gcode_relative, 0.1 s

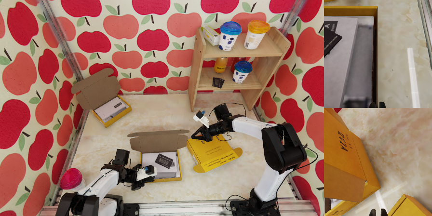R 320 -72 112, -2 86 -51, 76 -32 -56, 6. L 132 150 50, 3 -79 -61, -100 -4 0, 3. Camera -132 100 888, 64 -1 -77, -3 -100 -1

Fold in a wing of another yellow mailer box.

T1 G91 G1 X7.3 Y6.6 Z-0.2 A0.1 B3.0 C0.7 S0.0
T2 G91 G1 X0.0 Y0.0 Z0.0 A0.0 B0.0 C0.0 S0.0
